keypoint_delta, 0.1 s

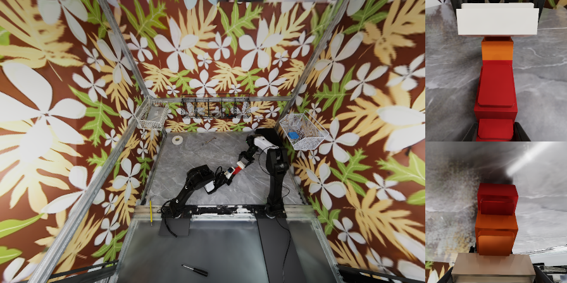R 218 840 460, -44 83 -35, 64 1 -77, 63. L 145 904 406, 75 32 58, 62 0 -79, 31. Camera 922, -1 77 64, 100 2 0

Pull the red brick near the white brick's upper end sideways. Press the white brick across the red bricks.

R486486490543513482491512544 L500500500481500525519500476
